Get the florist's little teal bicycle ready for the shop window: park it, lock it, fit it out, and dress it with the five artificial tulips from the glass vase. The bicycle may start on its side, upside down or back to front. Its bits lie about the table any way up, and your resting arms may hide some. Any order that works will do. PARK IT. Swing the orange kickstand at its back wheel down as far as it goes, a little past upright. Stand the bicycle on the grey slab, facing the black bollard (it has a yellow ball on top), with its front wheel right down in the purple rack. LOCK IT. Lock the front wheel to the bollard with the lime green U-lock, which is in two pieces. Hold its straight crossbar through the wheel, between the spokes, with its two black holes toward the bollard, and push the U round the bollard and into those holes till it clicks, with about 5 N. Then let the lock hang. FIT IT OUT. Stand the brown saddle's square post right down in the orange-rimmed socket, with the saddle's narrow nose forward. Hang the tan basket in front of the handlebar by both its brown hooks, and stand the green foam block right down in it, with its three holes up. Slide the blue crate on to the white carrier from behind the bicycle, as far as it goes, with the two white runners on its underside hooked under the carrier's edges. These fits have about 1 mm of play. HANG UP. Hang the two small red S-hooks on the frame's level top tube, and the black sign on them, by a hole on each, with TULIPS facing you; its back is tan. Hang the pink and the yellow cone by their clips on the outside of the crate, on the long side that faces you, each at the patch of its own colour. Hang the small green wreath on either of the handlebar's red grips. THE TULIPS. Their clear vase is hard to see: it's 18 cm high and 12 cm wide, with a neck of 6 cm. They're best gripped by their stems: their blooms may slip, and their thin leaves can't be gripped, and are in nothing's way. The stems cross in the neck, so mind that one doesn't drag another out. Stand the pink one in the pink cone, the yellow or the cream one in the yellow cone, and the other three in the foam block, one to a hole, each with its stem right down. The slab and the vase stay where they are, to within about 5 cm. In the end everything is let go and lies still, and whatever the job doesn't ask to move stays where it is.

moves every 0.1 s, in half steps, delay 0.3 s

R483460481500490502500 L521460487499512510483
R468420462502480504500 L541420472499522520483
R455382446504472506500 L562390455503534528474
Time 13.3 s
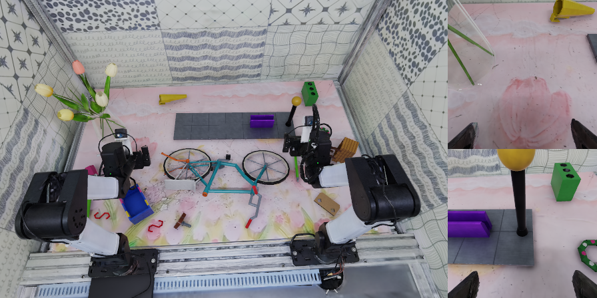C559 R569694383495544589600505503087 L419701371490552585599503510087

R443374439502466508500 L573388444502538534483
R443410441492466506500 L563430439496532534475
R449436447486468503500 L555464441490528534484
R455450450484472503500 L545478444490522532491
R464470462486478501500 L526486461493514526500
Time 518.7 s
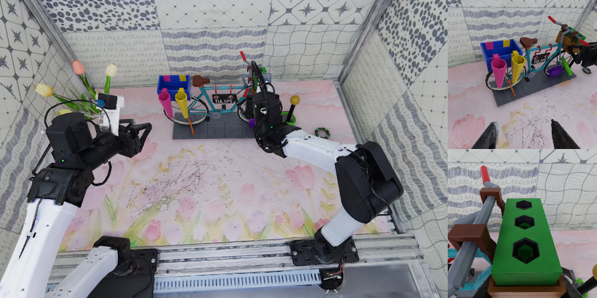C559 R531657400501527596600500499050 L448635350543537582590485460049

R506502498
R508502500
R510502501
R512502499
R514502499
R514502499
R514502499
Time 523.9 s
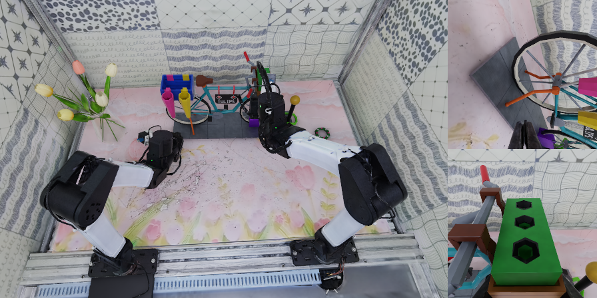C559 R534658400501527596600500499050 L460693383511545589527413541000

L501518522501486486500
L499516520501488488500
L499514518501488490500
L499516516500488492500
L499516516500488494500
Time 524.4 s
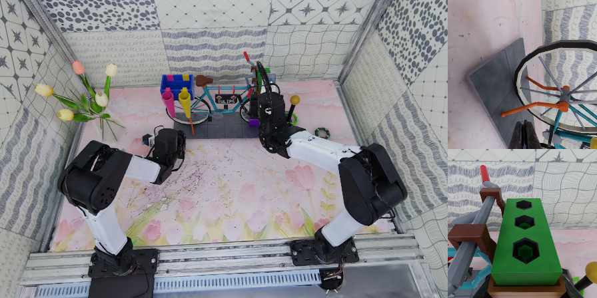C559 R534658400501527596600500499050 L461696388509544589512411543000

L499516514500490494500
L499512510500494496500
L500508506
L498506504
L498506504
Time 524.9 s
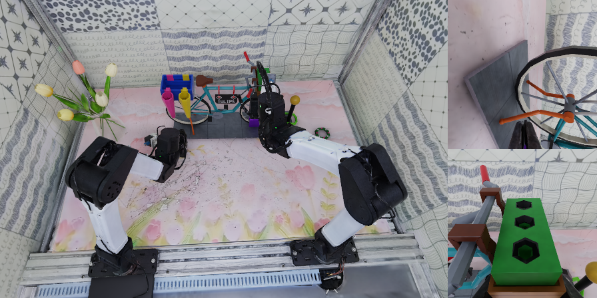C559 R534658400501527596600500499050 L462699391507544589505410544000

L498508504
L498506504
L498504502
hold
hold
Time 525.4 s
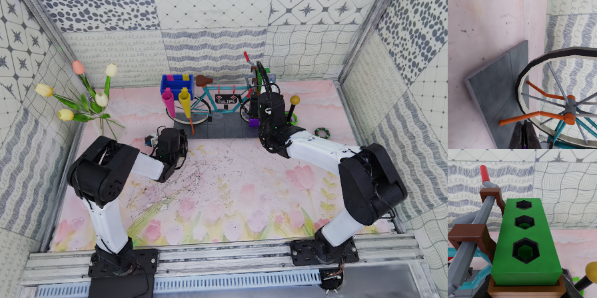C559 R534658400501527596600500499050 L462699391507544590504410544000

hold
hold
hold
L503508510
L505512518
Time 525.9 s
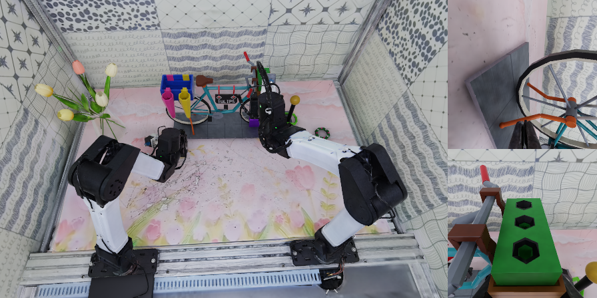C559 R534658400501527596600500499050 L461699391506544590504410544000

L505518526
L503518526
L501516528
L502516530
L503514528
L501512524
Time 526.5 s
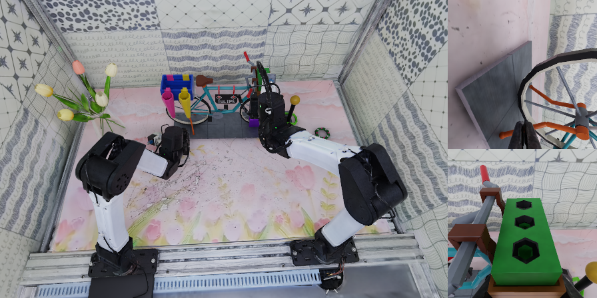C559 R534658400501527596600500499050 L463702395506544590504410544000

L503510516
L505508514
L508506508
L508504504
L506504500
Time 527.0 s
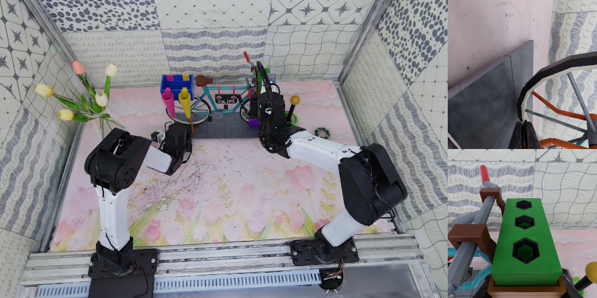C559 R534658400501527596600500499050 L464705400506544590504410543000

L504506500
L508508498
L510508499
L510508497
L508508496
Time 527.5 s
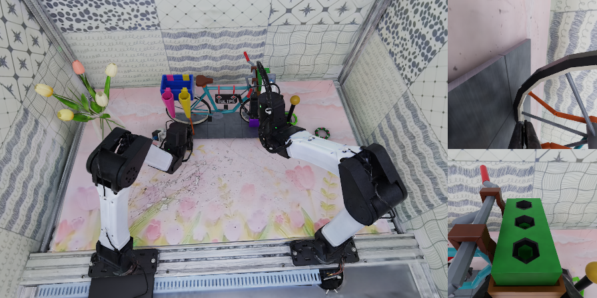C559 R534658400501527596600500499050 L465704401506543590503410543000

L508510496
L510510497
L514510497
L516508497
L516508495496504502500
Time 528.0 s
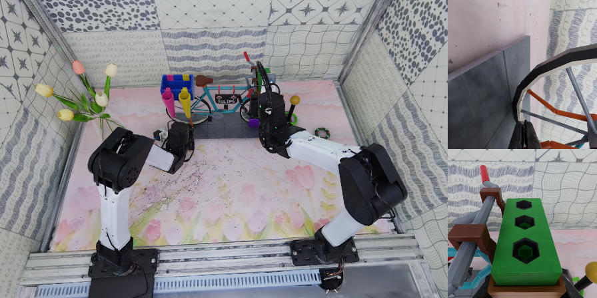C559 R534658400502527596600500499050 L466704402505542590503409542000

L516508495496506502500
L518508495496506500500
L518508495496506500500
L518508495496508500500
L516508495496508500500
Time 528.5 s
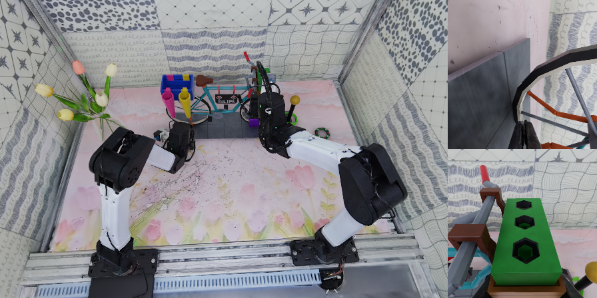C559 R534658400502527596600500499050 L466704402503542591503409542000

L514508495496508500500
L514508495496508500500
L514508495496506500500
L514506497498506500500
L514506497498506498500
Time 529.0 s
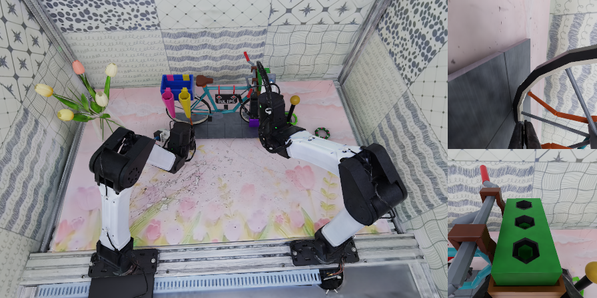C559 R534658400502527596600500499050 L466705402502543590503410543000

L512504497498506498500
L510502497
L508502496
L508502498
L508500498
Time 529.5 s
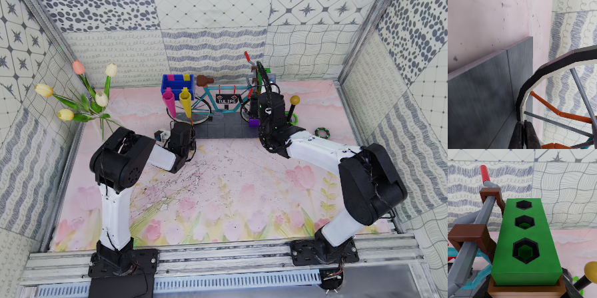C559 R535658400502527596600499498050 L467705402502544590504410544000

L508500498
L506500498
L506500498
L506500498
L504500498
hold
L494496502
L492496502
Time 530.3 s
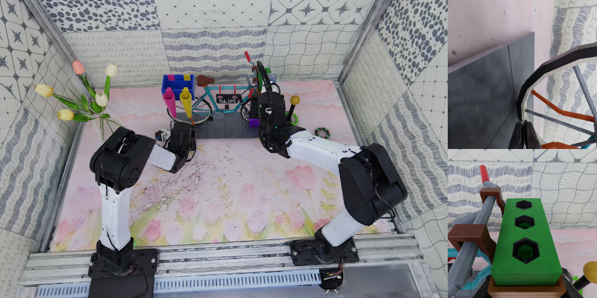C559 R535658400502527596600499498050 L468706401505545589504410544000

R500500500502500500514 L486494499
R500500500502500500514 L480494499
R500498492502500500513 L476492495
R501498482 L470488492
R501496472 L467478486504494502500
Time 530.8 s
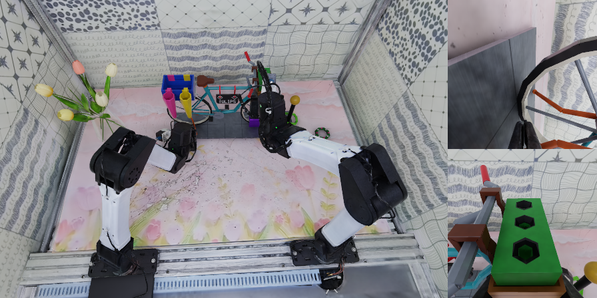C559 R535658400502527596600500498056 L468706401506545589504411545000

R502496462 L461464482506490502500
R503492442 L455448482510486503500
R504488430 L447436485512484503500
R507492444 L444442497512480505500
R510506466496504500500 L440446491512478507500
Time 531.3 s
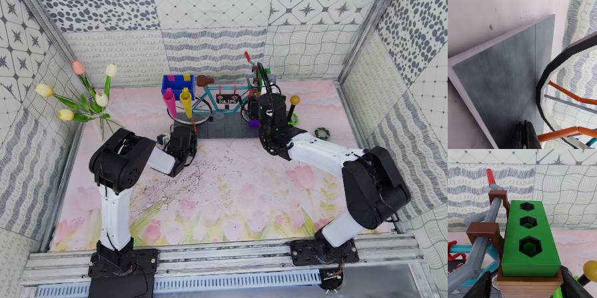C559 R534656397500526597600499500063 L470709396513549586506413549000

R513530485490506497500 L439452483510478507500
R511542489488506495500 L437454477508478508500
R511540489488504495500 L437450483510476507500
R510536491490504495500 L438454491510476507500
R506530492492504496500 L436462491508474508500
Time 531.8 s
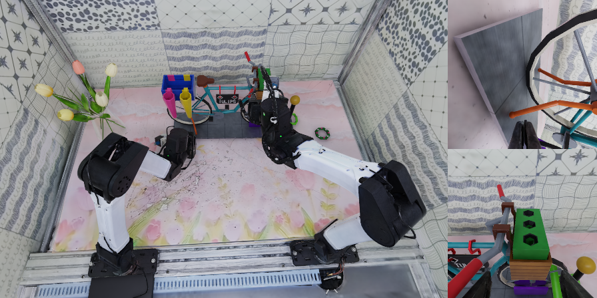C559 R533650390499522598600502501063 L470703391516548586506412547000

R504518494494502498500 L436468493506474508500
R500506498 L434468493506474508500
R498504498 L434468495508472508500
L434468495508472508500
L436472499508472508500
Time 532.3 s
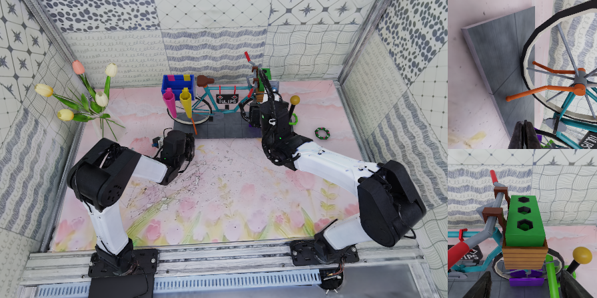C559 R535654389501527596600500499063 L470699386518547587506412546000

L436474505508472508500
L433476509508472508500
L435478509508472508500
L435478509508472508500
L435478511508472508500
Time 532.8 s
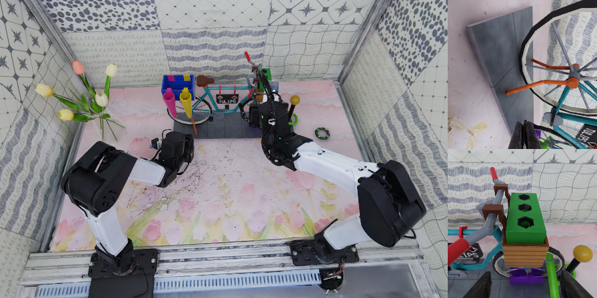C559 R535655389501527596600500499063 L470697384518547587507412546000

L441480511508474506500
L451486510506478506500
L462496506502482506500
L476498505502488504500
L488498503502494502500
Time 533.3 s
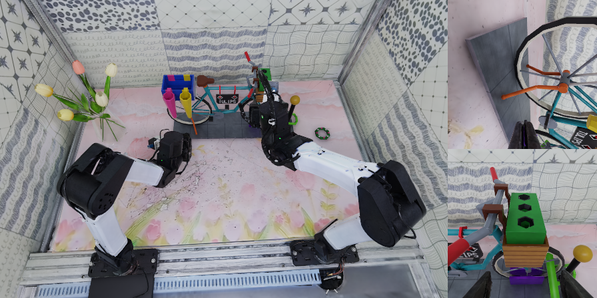C559 R535655389501527596600500499063 L467695384513545588505411545000

L494500502
hold
hold
hold
hold
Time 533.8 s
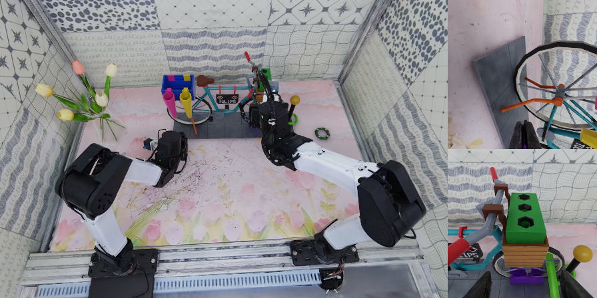C559 R535655389501527596600500499063 L463695385506544589505410544000

hold
hold
hold
hold
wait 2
R505494478 L497482488501510512500
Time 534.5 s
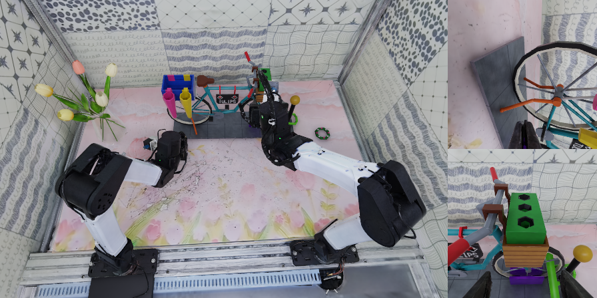C559 R535655389501527596600500499063 L463695385506544590505410543000

R510488456 L491462476507518524500
R536506462490494495507 L490442469510524533500
R561524483480488491507 L490434469512528537500
R556536499479488489500 L495456478506522530500
R558560507469482484507 L495470474502522534500
R552568505465474482507 L495476472502524536500
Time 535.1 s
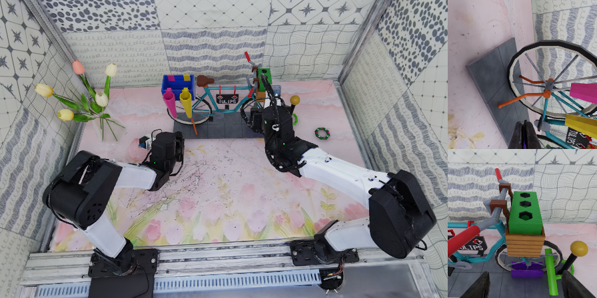C559 R536653384498527596600500502068 L461688382508540591515409539000

R542560502467472486500 L495480472500522532500
R550556503467472486506 L493468472504524532500
R546554502467468486506 L495466472504524534500
R536542504471470488500 L495474472502522532500
R544540508471470488500 L495472472502524534500
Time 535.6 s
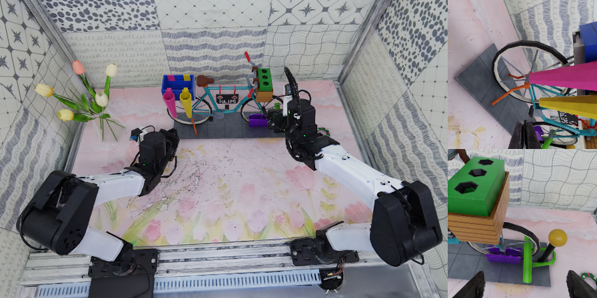C559 R551662386496544590600494508077 L459679378512535593535411529000

R544548510469466488500 L496474468502526536500
R538548508471468488500 L496482470500522532500
R546552506467470488500 L498476468500524534500
R546552506465468488500 L498476468500526536500
R542544506470470490500 L497480472500524532500
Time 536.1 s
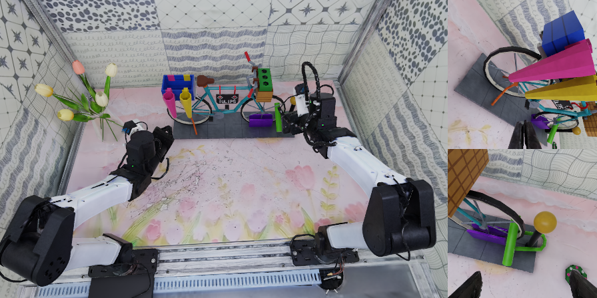C559 R563670388488560579597489522081 L457669373517532593553417518000

R552550505468470490500 L497470474502524532500
R552556499465468488500 L499464472504526534500
R546550500468470490500 L501462476504524530500
R550554499466470490500 L501450476506526530500
R552558493462470492500 L499446476508526532500
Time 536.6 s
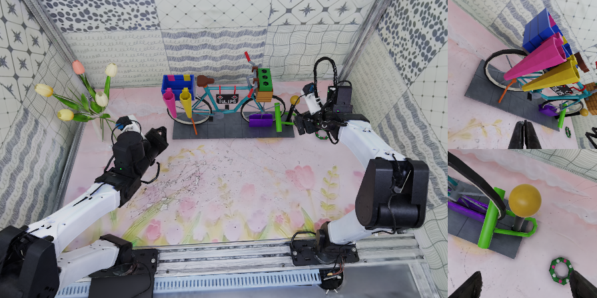C559 R574678391484574565592488537081 L454664367523533592569428508000

R546552494466472492500 L501454478507524528500
R553556491464472492500 L499452474506526530500
R555558485460470492500 L499452472506528532500
R549552488464474494500 L501456474505524528500
R555558485460474494500 L502450470506526530500
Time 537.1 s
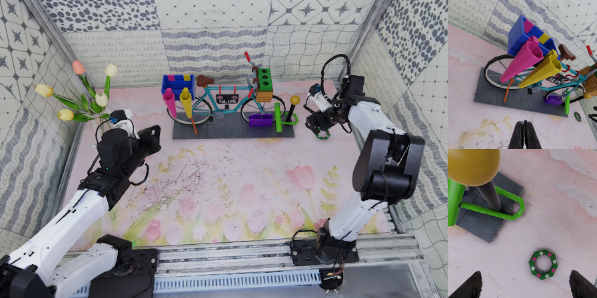C559 R586686394483586548585488551081 L452656363528532590581442496000

R555560477458474494500 L502452470506528530500
R553556479460478494500 L499456472507526528500
R535544472468484496500 L502454470507526528500
R516530465476490501500 L504454468507526528500
R502518466482494503500 L502454470507526528500
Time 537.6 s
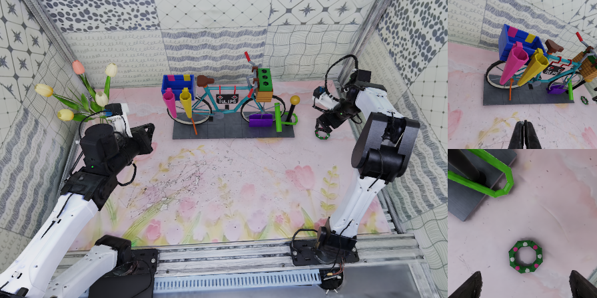C559 R597694398484594531576492564081 L450648358533533588589457483000

R501512476486496503500 L503466476505520520500
R503512480490498503500 L505472478503518518500
R503512484490500505500 L507478478501516514500
R503512486492500504500 L503470482503516514500
R503510490494500504500 L503468482505514512500
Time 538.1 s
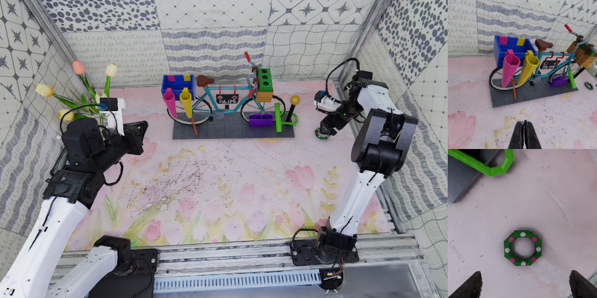C559 R600697396485596522572495569081 L448641354538535586592473471000

R498506494 L503468484505514510500
R498504498 L505470482505514510500
L503468484505514510500
L505470486504512506500
L507474488504508504500
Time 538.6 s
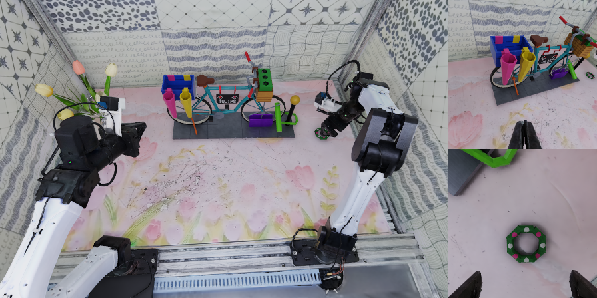C559 R601698394484597519572499569081 L448639352540538584592481465000

L508482492502506500500
L508484492
L506482494
L508482494
L506484494
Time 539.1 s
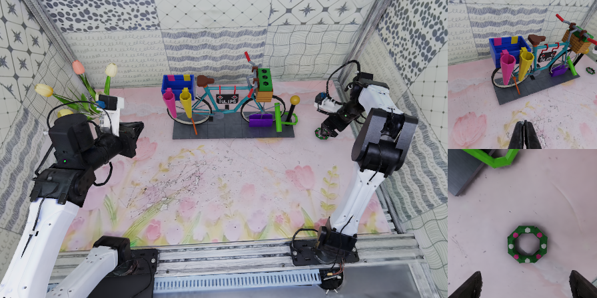C559 R601698394483597519572499569081 L447637351541538583591485462000

L506488496
L502494498
hold
hold
hold
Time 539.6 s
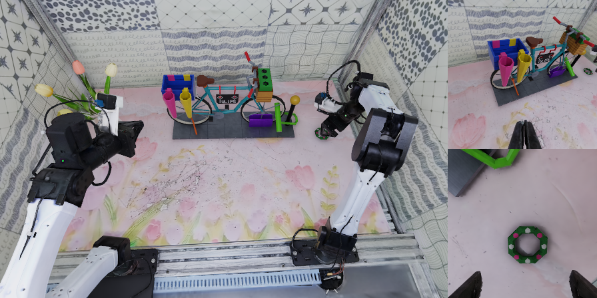C559 R600698394483597519572499569081 L447635350542537583591484461000

hold
R500518502
R502536506
R502546508
R498550508
R496542506
R494532508
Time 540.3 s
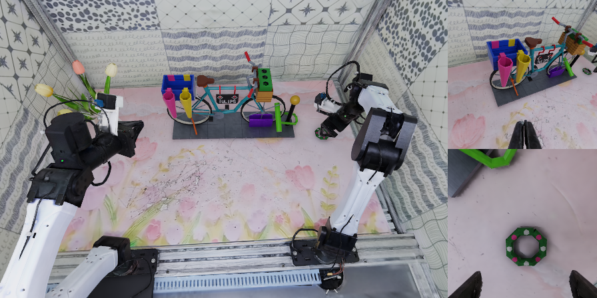C559 R601701395483597519572499569081 L448635350543537582590484460000

R494524508
R492522508
R492522506500500502500
R490524501
R490522501
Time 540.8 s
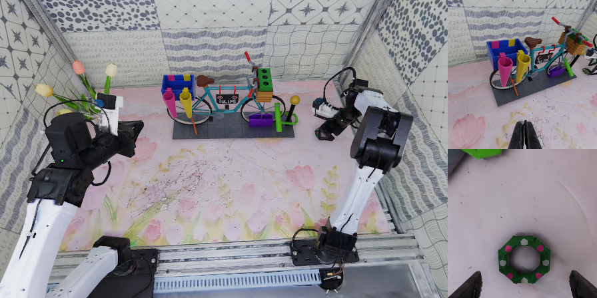C559 R601707396483597518572500569081 L448635350543537582590484460000

R490518501
R492516502
R490514499
R490512497
R490510497
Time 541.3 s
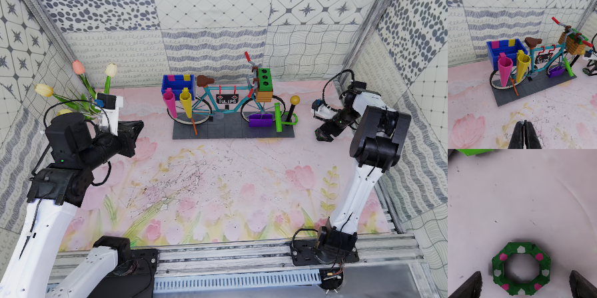C559 R601710396482597519572500569081 L448635350543537582590484460000

R490508497
R490508497
R490506497
R492504498
R494502500
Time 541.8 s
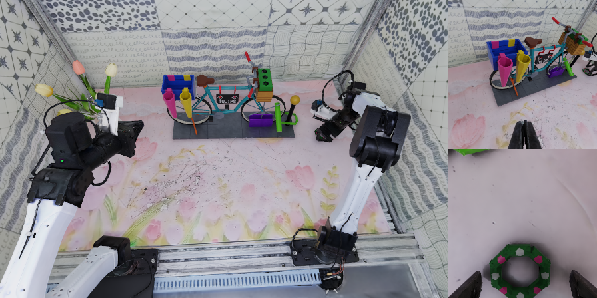C559 R601711396482597519572500569081 L448635350543537582590484460000

hold
hold
hold
R500500500500500500460
R500500500500500500460
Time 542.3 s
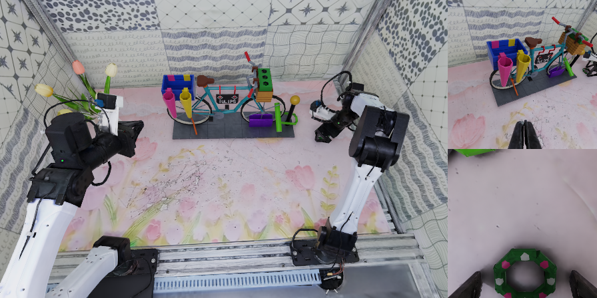C559 R600712396482597518572500569081 L448635350543537582590484460000

R500500500500500500460
R500500500500500500460
R500498500500500500460
R500500500500500500460
hold
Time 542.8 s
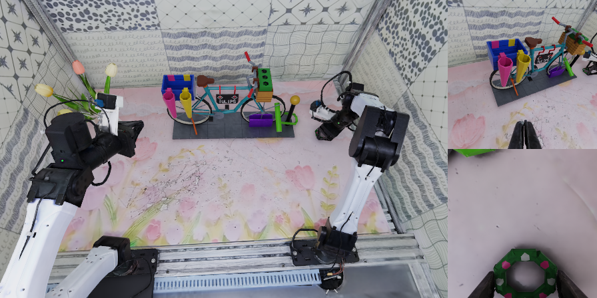C559 R600712396482597518572500569056 L448635350543537582590484460000

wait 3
R500482500
R500464500
R500446500
R502430502
R502434506
R502444506506500498490
R502452504506500498490
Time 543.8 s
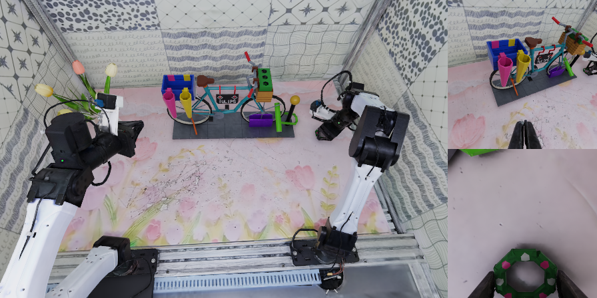C559 R600711396482597517572502569056 L448635350543537582590484460000

R504454508508500496490
R503454510508500496490
R503454512510500497490
R503458512510500497490
R503468510508500496490
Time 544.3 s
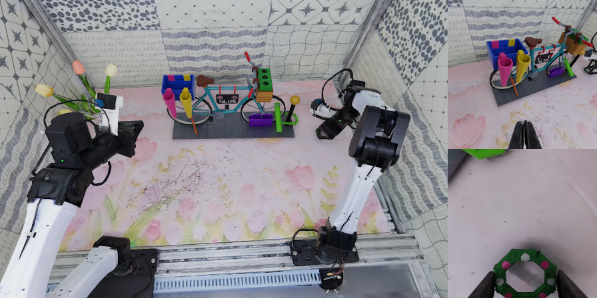C559 R600709395481597515572504569056 L448635350543537582590484460000

R504486504
hold
R500510496
R500508496
R500508498
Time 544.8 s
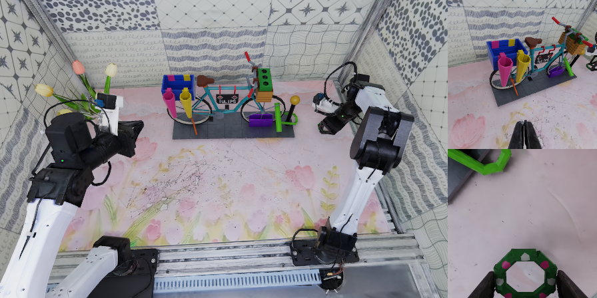C559 R600702397483596520572499569056 L448635350543537582590484460000

R500508498
R500508498
R500508498
R502508498
R502508498
R502508498
R481486489512498497490
R459466480528498493490
R441444473541496490490
R440412491555496487490
R445398509567496485490
R446408505567498485490
R442418495565500485490
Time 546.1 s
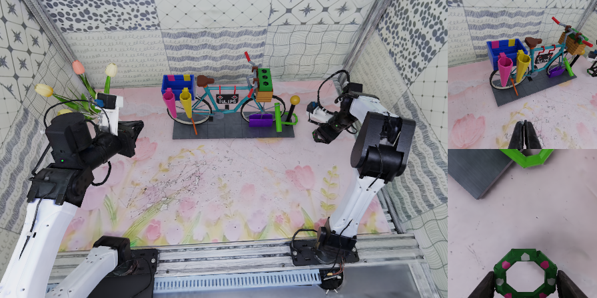C559 R592702388483596524571495571056 L448635350543537582590484460000

R438418493563500485490
R436412493565502485490
R436406493567504485490
R440410493563506487490
R446416493561508489490
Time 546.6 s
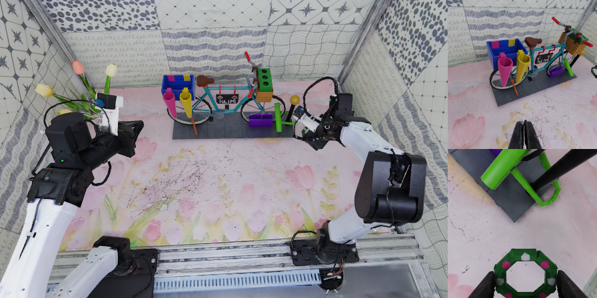C559 R577689380489584553565466568056 L448635350543537582590484460000

R462426500551512491490
R462430496549512490490
R458426494551514491490
R462430492548512492490
R462426492548514492490
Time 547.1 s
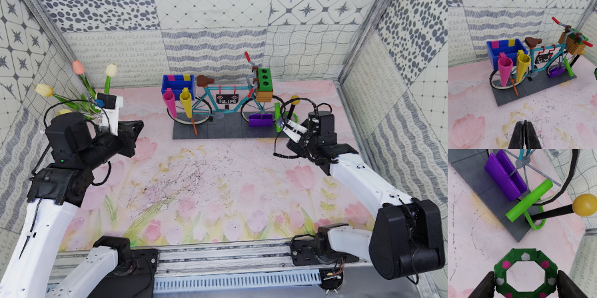C559 R562678373492566575558442557056 L448635350543537582590484460000

R462422494550516493490
R462424494548514494490
R454418492552516493490
R446408493557518491490
R430398498561516487490
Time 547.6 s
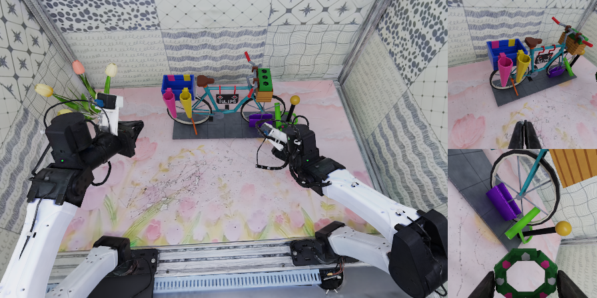C559 R549671368495549587551426544056 L448635350543537582590484460000

R429398508561518485490
R436390529559520483490
R438374545561520487490
R447366557556518493490
R457370558550514497490
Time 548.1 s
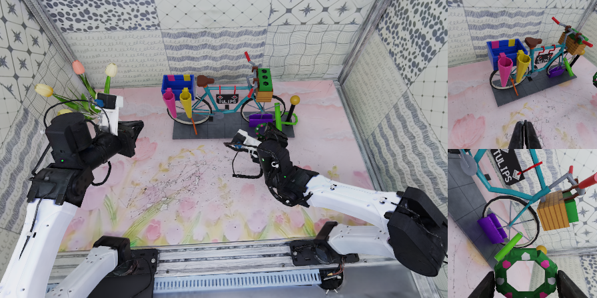C559 R531663365498525597538411524056 L448635350543537582590484460000

R478394543538510500490
R492416530528508503490
R501436520520506505490
R501450520516506505490
R501458522514506505490
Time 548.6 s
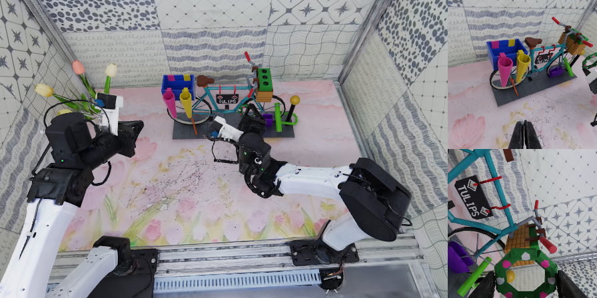C559 R519650374503502600527404501056 L448635350543537582590484460000

R501462522514506505490
R503464518514504507490
R505464514514504509490
R507464510511504511490
R508466508511504511490
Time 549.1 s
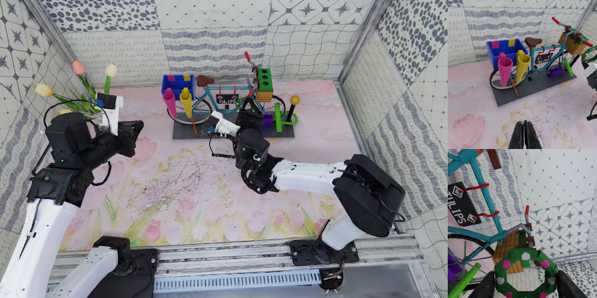C559 R517646377504498600524403497056 L448635350543537582590484460000

R508466508509504510490
R508468508509504510490
R506472506510502508490
R504482504508502506490
R502494502
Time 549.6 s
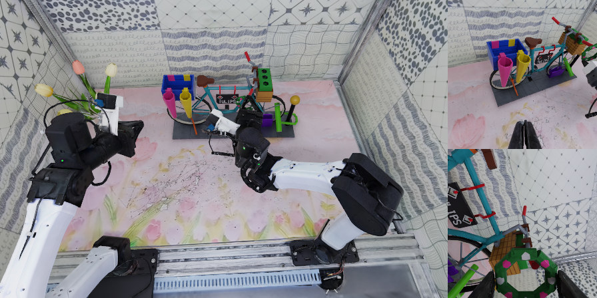C559 R518644378505496600525403495056 L448635350543537582590484460000

hold
hold
hold
hold
hold
